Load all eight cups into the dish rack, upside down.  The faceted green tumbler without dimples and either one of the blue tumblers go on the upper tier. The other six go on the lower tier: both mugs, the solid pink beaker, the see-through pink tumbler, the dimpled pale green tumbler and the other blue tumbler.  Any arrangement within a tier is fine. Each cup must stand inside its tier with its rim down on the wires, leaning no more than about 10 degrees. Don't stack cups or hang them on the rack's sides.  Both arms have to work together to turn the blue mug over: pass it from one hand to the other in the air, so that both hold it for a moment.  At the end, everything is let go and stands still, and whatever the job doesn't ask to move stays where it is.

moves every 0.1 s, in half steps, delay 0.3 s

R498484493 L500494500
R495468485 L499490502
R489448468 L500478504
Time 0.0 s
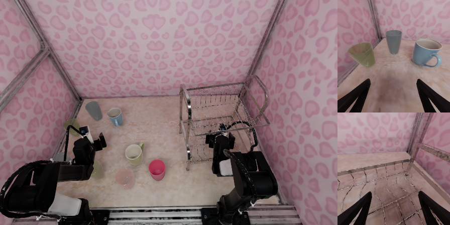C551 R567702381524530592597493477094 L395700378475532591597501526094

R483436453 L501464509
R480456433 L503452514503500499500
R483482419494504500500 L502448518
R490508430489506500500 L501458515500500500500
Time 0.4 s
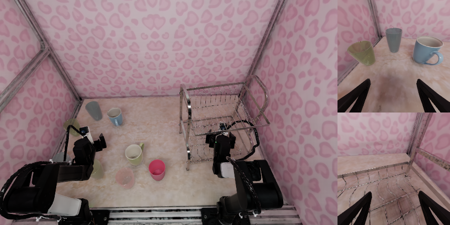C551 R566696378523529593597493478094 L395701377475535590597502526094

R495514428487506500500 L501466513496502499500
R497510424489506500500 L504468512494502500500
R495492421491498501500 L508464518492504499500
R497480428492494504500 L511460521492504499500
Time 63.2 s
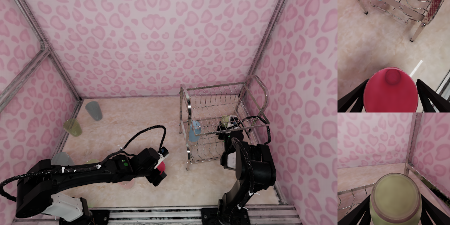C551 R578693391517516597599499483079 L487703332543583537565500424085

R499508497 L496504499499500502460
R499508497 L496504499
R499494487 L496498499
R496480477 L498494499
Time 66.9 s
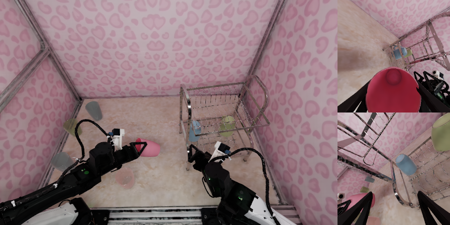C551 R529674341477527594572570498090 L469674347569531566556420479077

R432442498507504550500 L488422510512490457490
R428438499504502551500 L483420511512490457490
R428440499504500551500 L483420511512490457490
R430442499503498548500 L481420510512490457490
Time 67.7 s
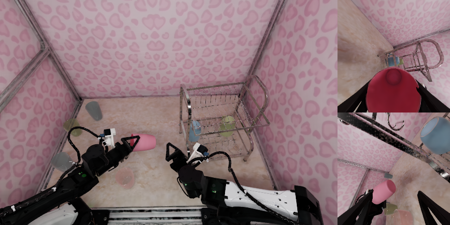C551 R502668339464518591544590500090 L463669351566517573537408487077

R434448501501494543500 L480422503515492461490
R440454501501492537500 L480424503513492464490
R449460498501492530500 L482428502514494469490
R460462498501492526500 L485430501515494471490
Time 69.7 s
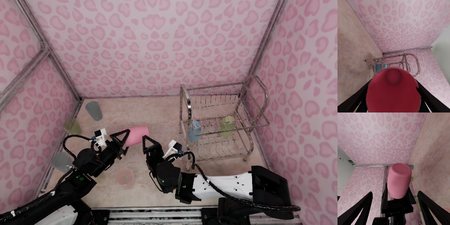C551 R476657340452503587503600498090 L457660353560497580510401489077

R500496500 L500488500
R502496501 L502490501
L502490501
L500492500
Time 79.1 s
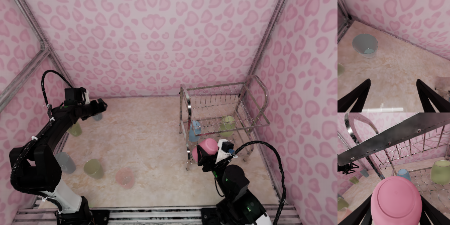C551 R539666341472511595592531523073 L404676405511570570592466519093

R539520500492510476490 L441538525479502528500
R535512498491508478490 L448538513478502524500
R532506499493508480490 L453532510480502520500
R528498500496506483490 L459530508483502517500
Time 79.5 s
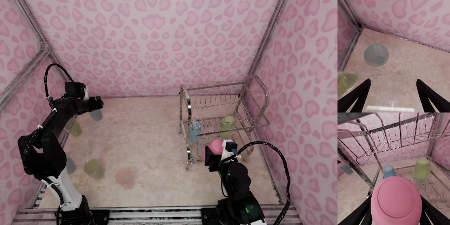C551 R549672342487521597598517510073 L394680414501576565597483519093

R521496501495504485490 L465528502484500513500
R517496500496504488490 L474526496485500511500
R515494501497502490490 L477522498486500508500
R515492501497502490490 L479518499488500508500
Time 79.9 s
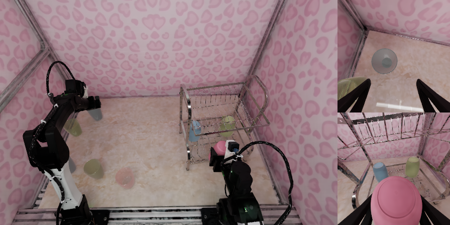C551 R555675342496527596600508502073 L389683417495579561598493518093

R516490502497504490490 L477518498489498507500
R513490500499504491490 L478522496487498506500
R510490502500502494490 L480520497488498504500
R508488501 L485518494490498503500
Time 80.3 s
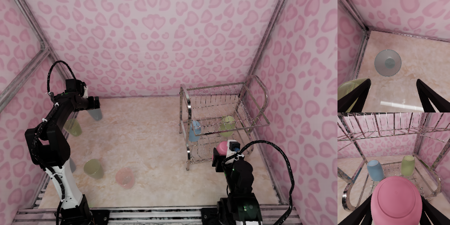C551 R558676342500530595600504499073 L387685418493580559599497517093

R504488501 L488516491490498503500
R497486501 L491514490491496501500
R495486502 L491514490491496501500
R497486503 L493514491491496501500
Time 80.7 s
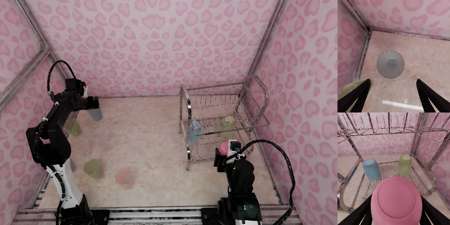C551 R560676342503531595600500497073 L385685419491581558599499516093

R499488502 L494512493494496500500
R499490502 L496510494
R497492501 L497504497
R499494502
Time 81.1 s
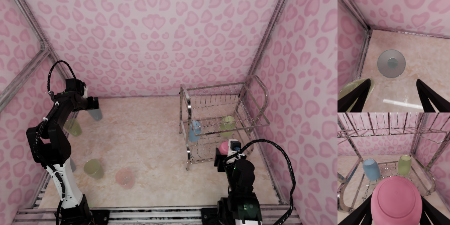C551 R560676342503531595600500497073 L385686418490582556599500517093

R502496501
hold
hold
hold
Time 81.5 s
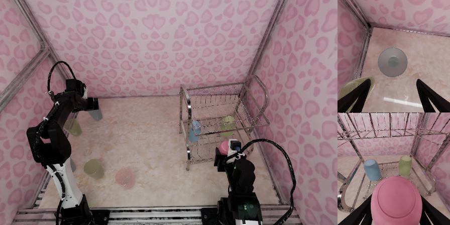C551 R560675342502531595600500497073 L384687418490583555598501517093

hold
hold
hold
hold
R498504516504498500490 L499502504
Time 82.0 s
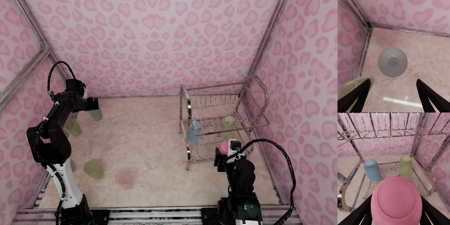C551 R560675342502531595600500498073 L384687418490583555598500518093

R496510533507492498490 L498506506
R494522549510488497490 L497512507
R493538557510484497490 L496516511
R486532561514480497490 L495520513
R483518562518478496490 L496522518
R481506561523478496490 L496524518
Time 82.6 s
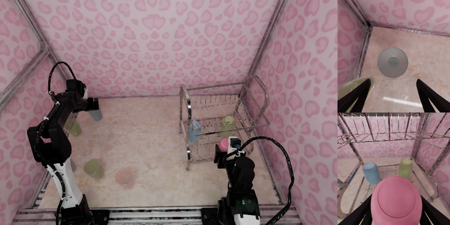C551 R561677348500529596600500500073 L384689418490584554598500518093

R482500559525482497490 L497526518
R483502558523484496490 L496526522
R484504554523488496490 L496528522
R487510553520492497490 L495526526
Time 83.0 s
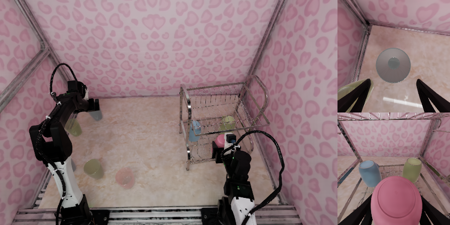C551 R559683357491526596600500509073 L383692420490584554598500518093

R484514549518494496490 L495518530
R482508559517496496490 L494508534506502500500
R484498566518498496490 L494506532506502500500
R491482552518502498490 L497502525506502500500
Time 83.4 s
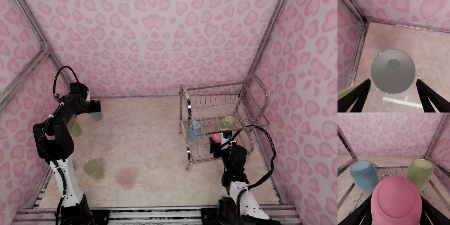C551 R558690367487525596599500513073 L383698422490585552598500518093

R495474554516504497490 L499502519
R497478548513504499490 L500502517
R494486549509504499490 L499500519
R495494541 L500500517
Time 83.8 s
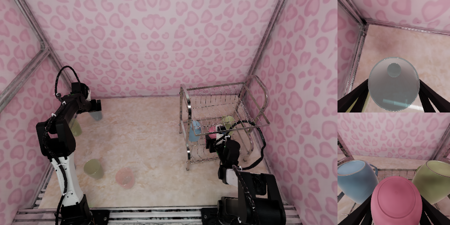C551 R555693375485522596599498516073 L382700426490584553598501519093

R495494530 L501500513
R497498525 L501500513
R497506518 L501498513
R497510514 L501498513
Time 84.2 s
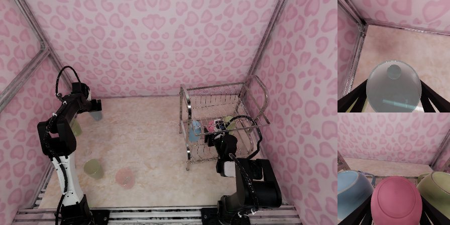C551 R554691384485518597599497516073 L382701427490584553598501519093

R497512514 L500498513
R497510514 L500498513
R497508514 L501498513
R495506507 L500498511
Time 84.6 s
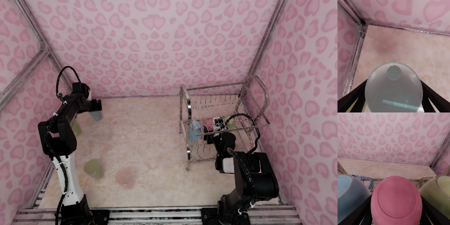C551 R554692387486518597599496515073 L382701428490584553598501519093

R497502503 L502498507
L502496507
L502496507
R496504499 L502498505
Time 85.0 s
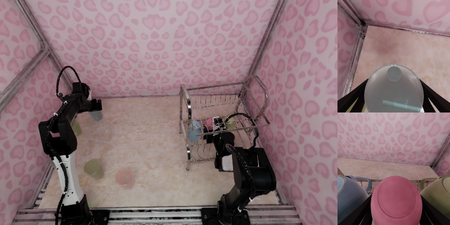C551 R554693388486518597599496515074 L381701428489584553598501519093

R496504499 L500498504
R498504499
R501506498
R501506498
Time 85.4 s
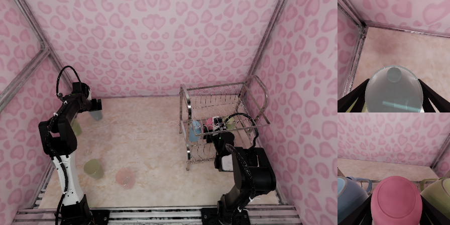C551 R554693388486517598599496515074 L381701429489583555598501519093

R499504497
L503502499
L503502499
hold
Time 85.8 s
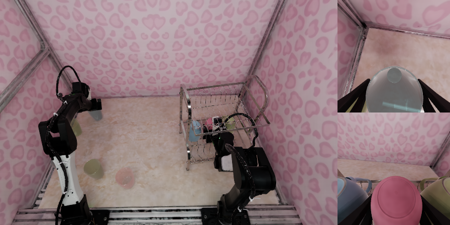C551 R554693389487517598599497514074 L381701429489583555598500519093

hold
R501502498497500501514 L501502498497500501460
R501502498497500501513 L501502498497500501460
R501502498498500499512 L501502498497500501460
L501502498497500501460
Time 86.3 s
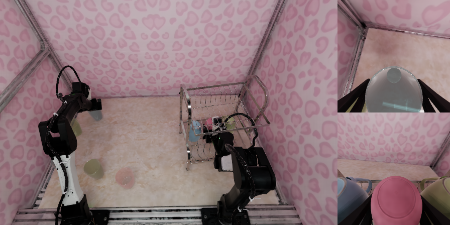C551 R554693389487517598599497514074 L381701429490583555598500518085

L501502498498500499460
hold
R502492488 L501496498
R503482480 L501490498
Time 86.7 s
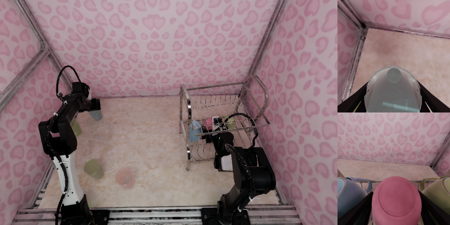C551 R554693389487517598599497514085 L381701429490583555598500518078

R506480455 L505472498
R511490438 L510454497501500496490
R513506419494498500500 L522432493507498492490
R515512414491498501500 L535420487511498487490
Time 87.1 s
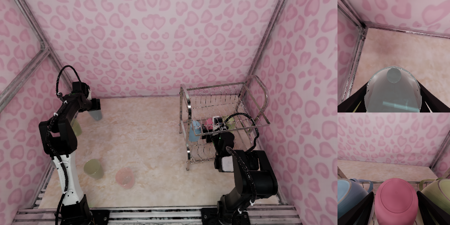C551 R554690387487516598599497514085 L381701429490583554598500518078

R510514433491496501500 L534426483509496486490
R504518433489496500500 L550406476515496482490
R503528430487496500500 L567392470522496476490
R501536441485496501500 L559402473520498480490
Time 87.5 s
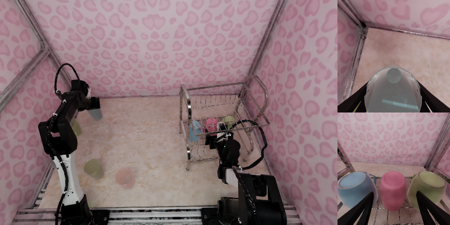C551 R557686375489513598599497512085 L382698429491584553598498519078

R502532449485498501500 L564408471524496475490
R502532454480500501500 L567418470526496471490
R501534462480500501500 L556438472520496475490
R501526464480502501500 L563430475525496473490
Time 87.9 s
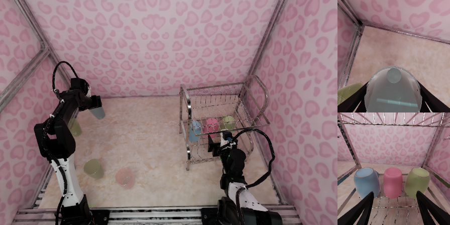C551 R558683365489511599599497512085 L389690424497583556597490520078

R502530467473504503500 L569422475528496470490
R502532473475504503500 L557430474526496476490
R504508472480506503500 L564422473527498474490
R508494469480510503500 L566420471530496471490
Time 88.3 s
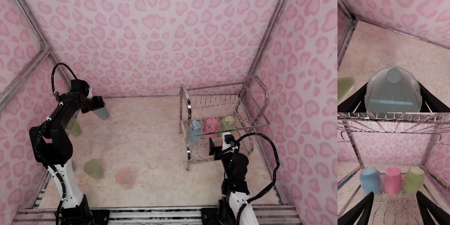C551 R558682359490512599599497511085 L397687418505581558595479522078

R507496475480508501500 L557432474526498476490
R506490466480510501500 L563432470528498472490
R507492458475512503500 L567428470531498469490
R505498463480512503500 L556438472527498474490
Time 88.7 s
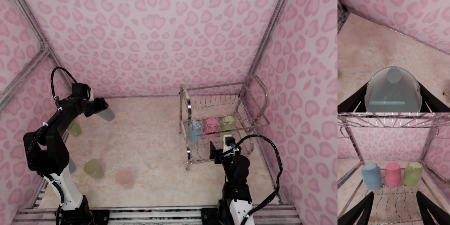C551 R558680354492517598600498508085 L405684412512578562592468523078

R493492455480510514500 L561430469528498472490
R482500446474510522500 L566424467531498469490
R487500455480510520500 L553436473527498474490
R479504464482508530500 L559432467528500470490
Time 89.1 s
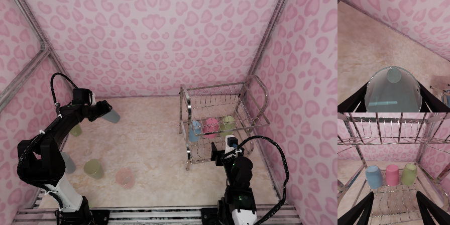C551 R558675349495520598600499505085 L413681406519573566587457522078

R472522472481508538500 L561430468530500466490
R452522475484502548500 L570432451531500463490
R448508478491502552500 L577426448532502461490
R456502488492506555500 L577420450534500460490
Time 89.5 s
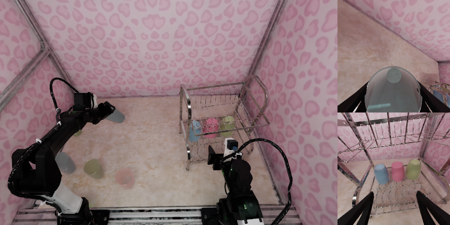C551 R551674343490527596599513507085 L421678399526565571581445521078

R455500494490508556500 L576420452534500460490
R447500499490508556500 L575424449535500458490
R437496502490508556500 L570426449535500458490
R432492504490508556500 L561426450534500460490
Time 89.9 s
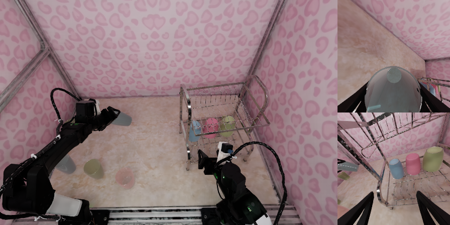C551 R540675339476527593593535514085 L430675390534557575573434517078

R431484506490510556500 L554424454534498460490
R453482510494514545500 L537426469532496467490
R448478506494512545500 L531428469530496466490
R441474503495510547500 L530432466530496466490
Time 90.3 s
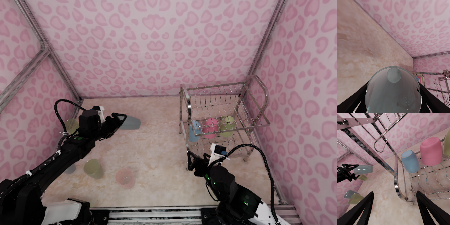C551 R527675336464527590580558515085 L442672380545545578561422510078

R442474502495506541500 L526438465526498469490
R439468503495506543500 L527436461527500467490
R436456506495504547500 L526432460529500464490
R443454504496504544500 L520436463527498467490
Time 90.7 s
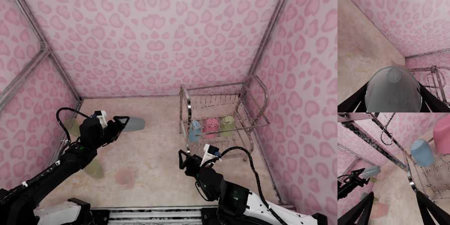C551 R516674336460524588568573511085 L448669374549534580552414505078

R436444506495502547500 L520436458526500465490
R430438506494500551500 L518432458527500463490
R438442507494500545500 L514436463523500466490
R434444510494498545500 L513436460524500464490
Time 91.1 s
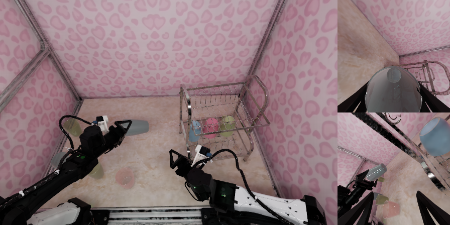C551 R506673335455522587555583508085 L453667368554525581542409500078

R427444511492496548500 L510434457523500462490
R434444510495496543500 L507440458522500464490
R433446509495492543500 L504440461520500465490
R440450507496492539500 L499440468521500467490
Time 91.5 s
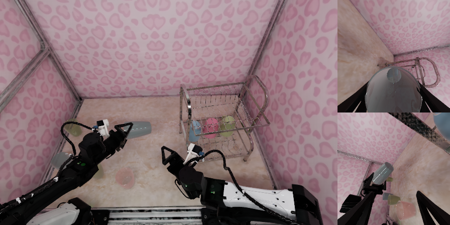C551 R495667336451516586537593503085 L456664362557515581531405496078

R441452508497490535500 L499444470518500468490
R452460510498492529500 L497448473517500472490
R460464509499492525500 L496450477516500474490
R464468510500494522500 L495452479517500477490
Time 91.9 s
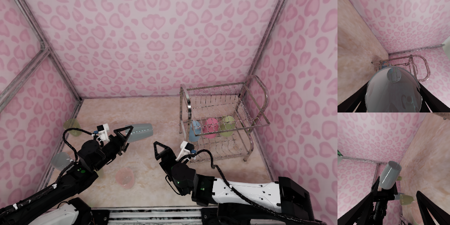C551 R487663338448512584522597501085 L458662358559508580522403493078

R469472510500494517500 L494456481517500478490
R472474511501496515500 L496458482516500480490
R474474512501496515500 L494456481516500480490
R474476512501496513500 L494456481516500480490
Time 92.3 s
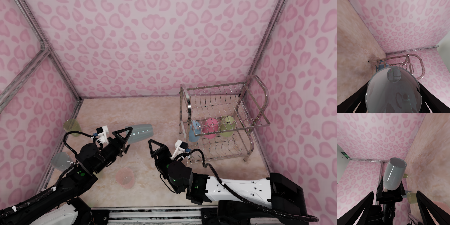C551 R482660338444507582512599500085 L458661356560504580517402492078

R474478512500496513500 L494456481516500480490
R479480509501496509500 L494458483515500482490
R485482507502498507500 L493460485515500484490
R489486507 L492460486515500484490
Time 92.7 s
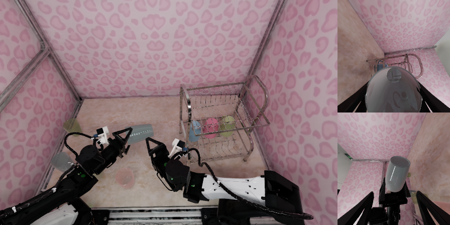C551 R478659339442504581505600499085 L459661354560501580514401491078

R492490505 L492460486515500484490
R492490505 L494462487514500486490
R492490505 L495464490513500488490
R492492505 L496470492511500489490
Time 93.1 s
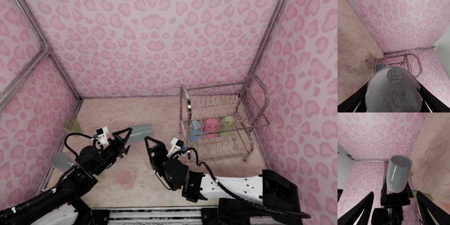C551 R478658339442503581503600498085 L459660354560500580513401491078

R496494505 L497482497507500494490
L499492497
hold
hold
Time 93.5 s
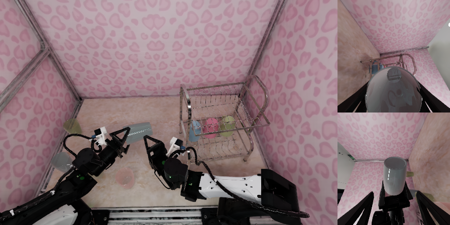C551 R477657340442502581502600499085 L458656353560493580508401486078

hold
hold
R486498525499500502508
R476498547498502506508
R470496557497502507500
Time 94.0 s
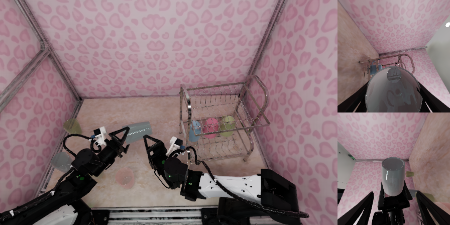C551 R476656340441502581502600499085 L458655353560492580507401485078

R478498535497498507500
R480494525499496508500
R480492520500496506500
R478494524498498506500
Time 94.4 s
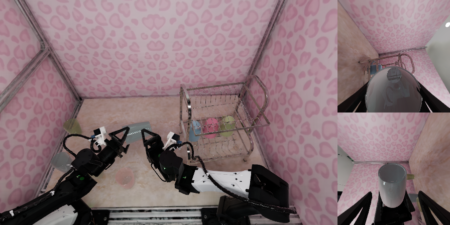C551 R473657349443503582502600498093 L458655352560492580507401484078

R481498521
R485498516
R486500514
R487500512
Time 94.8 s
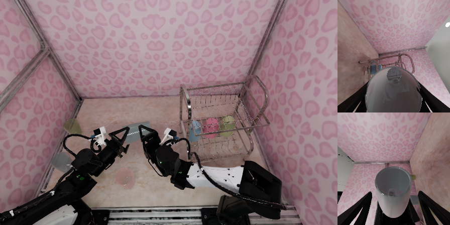C551 R470656352443502582501600498093 L458655352560492580507401484078

R489500513
R491498514
R492498510
R496498505
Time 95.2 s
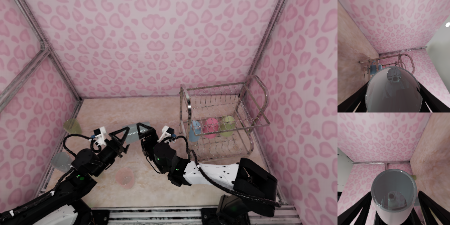C551 R468656355442502582501600498093 L458655352560492580507401485078

hold
hold
hold
R500500500499500504460
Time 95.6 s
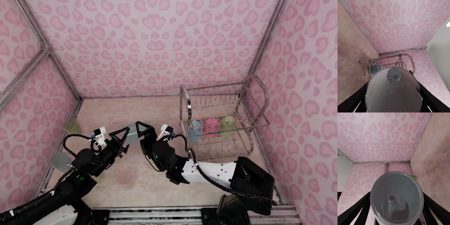C551 R467656356442502582501600498093 L458656353560492580507401485078

R500500500499500504460
R500502500499500502460
R500500500499500502460
R500500500499500502460
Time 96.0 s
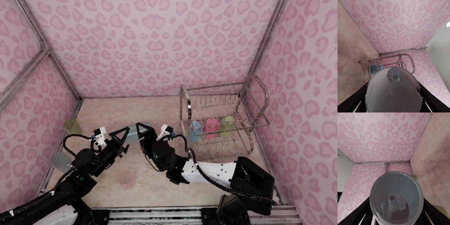C551 R467656356442502582500600498074 L458656352560492580507401485078

R500500500499500502460
hold
hold
hold
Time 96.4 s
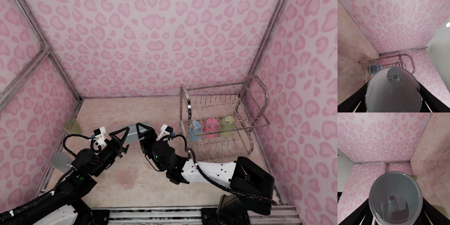C551 R467656356442502582500600498073 L458656353560492580507401485078

hold
L499498502501500498516
L499498502501500498516
L499498502500500500514
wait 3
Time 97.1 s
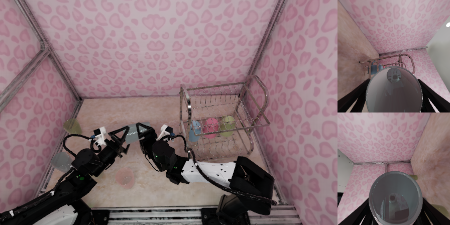C551 R467656356442502582498600497073 L458656353559492580507401485093

L495500492
L489500483
L477504466
L467518456
R508508484500502489490 L461536451493500508500
R516516470498506482490 L460544453490500515500
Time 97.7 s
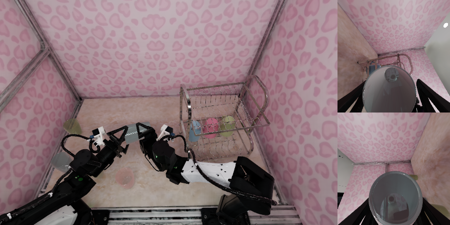C551 R467656356442501581498600497073 L457653351559490580506402483093

R536522449499510470490 L470554472488498527500
R552526434498514461490 L479568488483498540500
R548520445499512468490 L492578504479500539500
R557514451502512467490 L495574502478502541500
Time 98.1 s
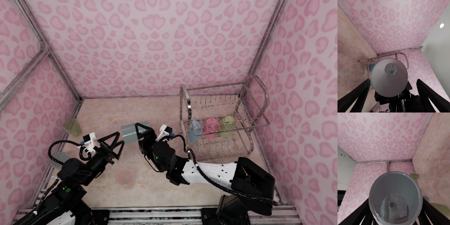C551 R467655353441501581499600499073 L450651343559487580505402480093

R569526453504514461490 L493560497481504538500
R570530451503512458490 L491548495485504535500
R578526452506512455490 L488546493484504537500
R588528460507514453490 L486552491483504539500
